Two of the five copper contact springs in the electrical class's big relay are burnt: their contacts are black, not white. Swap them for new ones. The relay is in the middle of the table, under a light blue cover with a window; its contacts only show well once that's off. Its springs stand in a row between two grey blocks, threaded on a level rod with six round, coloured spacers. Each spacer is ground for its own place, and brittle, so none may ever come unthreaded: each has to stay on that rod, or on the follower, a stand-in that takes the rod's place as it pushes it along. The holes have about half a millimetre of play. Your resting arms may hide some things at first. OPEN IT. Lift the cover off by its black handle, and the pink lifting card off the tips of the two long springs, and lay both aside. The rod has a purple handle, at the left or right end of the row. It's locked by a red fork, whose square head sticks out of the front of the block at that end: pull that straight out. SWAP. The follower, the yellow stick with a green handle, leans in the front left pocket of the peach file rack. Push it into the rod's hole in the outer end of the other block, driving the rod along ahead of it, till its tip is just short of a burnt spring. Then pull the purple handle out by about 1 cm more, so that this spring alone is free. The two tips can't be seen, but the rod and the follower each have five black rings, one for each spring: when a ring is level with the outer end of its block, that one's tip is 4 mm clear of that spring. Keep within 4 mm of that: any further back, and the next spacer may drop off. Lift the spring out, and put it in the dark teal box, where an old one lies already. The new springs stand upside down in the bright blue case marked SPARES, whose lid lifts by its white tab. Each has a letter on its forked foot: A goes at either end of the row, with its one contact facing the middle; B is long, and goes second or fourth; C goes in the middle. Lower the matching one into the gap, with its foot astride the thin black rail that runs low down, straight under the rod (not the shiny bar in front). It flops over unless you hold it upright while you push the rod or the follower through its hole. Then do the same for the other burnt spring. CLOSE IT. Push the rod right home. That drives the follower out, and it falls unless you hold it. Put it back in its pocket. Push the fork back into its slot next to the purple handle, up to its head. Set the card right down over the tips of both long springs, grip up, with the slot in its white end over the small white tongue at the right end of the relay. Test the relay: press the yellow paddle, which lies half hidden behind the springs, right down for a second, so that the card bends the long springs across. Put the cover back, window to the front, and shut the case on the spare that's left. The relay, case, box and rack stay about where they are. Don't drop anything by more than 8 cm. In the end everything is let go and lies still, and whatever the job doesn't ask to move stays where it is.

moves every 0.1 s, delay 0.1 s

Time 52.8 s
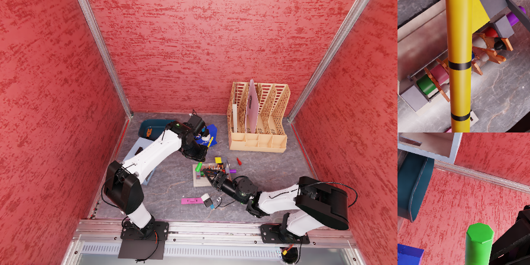C551 R505672331419502559483403481045 L503670344542590505580465452008

R521500483488501499500 L481475498507506508494
R513498486482499498500 L477472495510508511494
R504502489477497495500 L472473490511510515494
R504503493472497494500 L469477491513512519494
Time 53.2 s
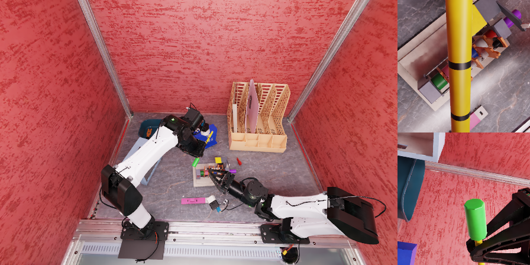C551 R510665326419502558489401489045 L500660345539591512578474444008

R504500496470498495500 L466481493515512520494
R506510497467498493500 L465494492513513522494
R508519498466498491500 L464504493512513523494
R509521497466497491495 L467508498514513522494
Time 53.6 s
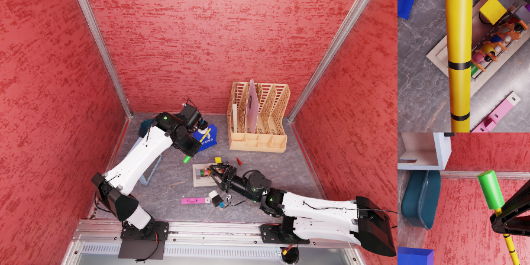C551 R510658326418514555491401512045 L492652344528593523573495432008

R509518495466496492495 L469511501516512522494
R508517495466496493500 L470515503517512521494
R507517495466496494500 L471516505518512521494
R506518496465496494500 L471521506518512521494
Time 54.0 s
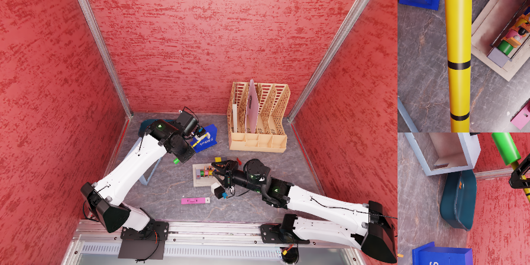C551 R513659329419533547488410543040 L482655342514592536562521424008

R505521496465495494500 L472523507518512521494
R506521497465495495500 L473528508518512520494
R506519496466495496500 L474530508518512520494
R506516495467495497500 L475534509518512519494
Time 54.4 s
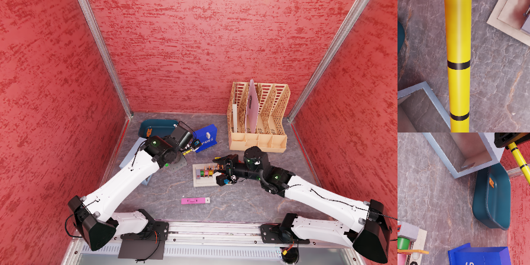C551 R514661333419546537487424564040 L474663341505588548548540422008

R505514495468494497500 L477535509518511519494
R504513492474495498500 L484525511515508514494
R504512492475495498495 L485525512515507513494
R505512492476495498495 L485527512515507512494
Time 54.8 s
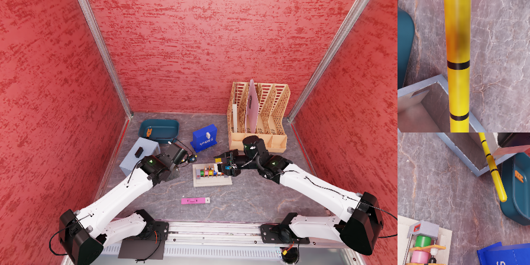C551 R516664337419554525486442580039 L467674341499581559532556424008

R504510495476495499500 L482532509514506512494
R505511498476496499500 L483535508513506512494
R505512497476496499500 L485534510513505511494
R504511497476495499500 L486537509513505511494
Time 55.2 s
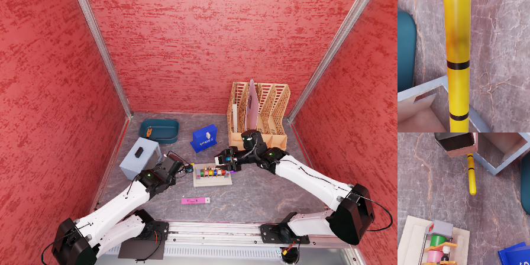C551 R517666340419557514485457589036 L463685341497574567519567428008

R504511497476495499500 L486538508512504510494
R505511498476495500500 L487537509512502509494
R505511497477495500500 L487533509512501507494
R506514500474495500500 L502521510509501505494
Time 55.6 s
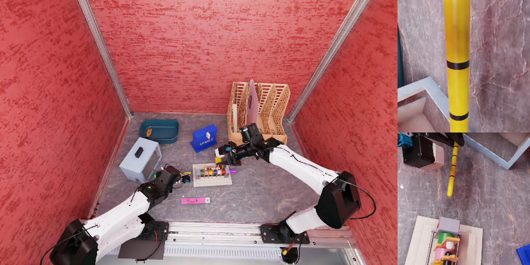C551 R518668345419559504485473595036 L458700340494569573507573432008

R506515504471494500500 L516511510507502503494
R506517505471495500495 L517500511506501500494
R507516501473495500495 L509498508505499499494
R506513494476496500500 L501492507506496497494
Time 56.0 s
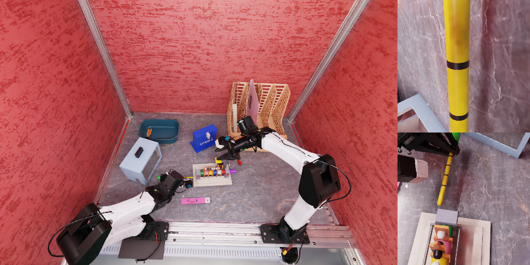C551 R520674353420559491485493599033 L462707341495567574499574433008

R505508492480496501500 L499492507506496498494
R503503489484496502500 L498495505504496498494
R502503489485497502500 L497496504503496499494
R501504490486497501500 L497498502502497499494
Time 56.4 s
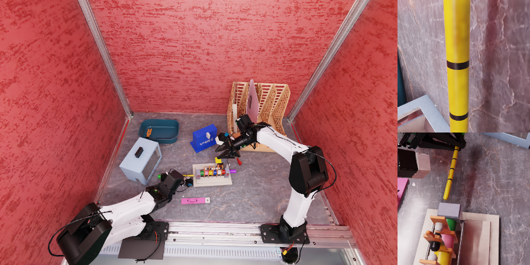C551 R521677356420557483483505598032 L462705342495564576502576436008

R500505492487497501500 L498499501
R500506493487497501500
R501506493487498501500
R501505493487498501500
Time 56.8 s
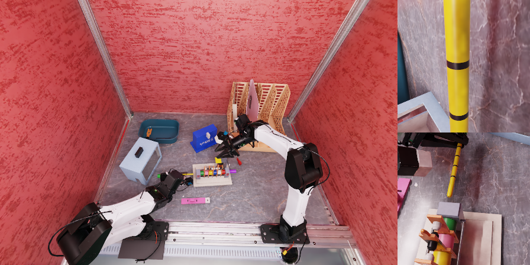C551 R520678357420557480482510598032 L462704343494563577504578437008

R501502491488498501500
R501500489489498501500
R501499487490498502500
R502499487491499502500
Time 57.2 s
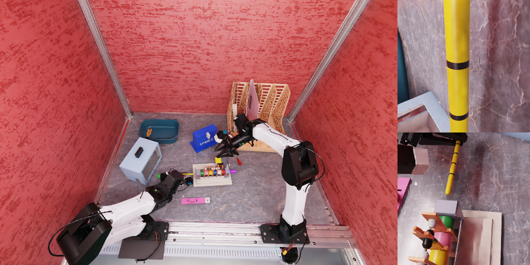C551 R520680358420556478482513597032 L462704343494563577504578437008

R501500487491499502500
R502500488491499501500
R502501488491499501500
R502502490493499500500
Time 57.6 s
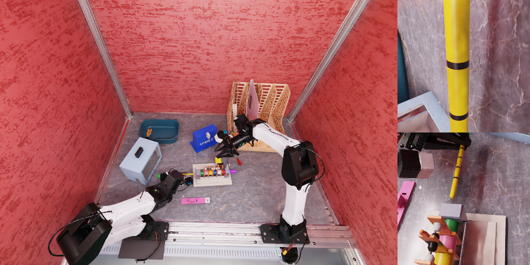C551 R520679357420554476481515597032 L462704343494563577504578437008

R501502494495500500500
R501501497
R501501498
R501502499
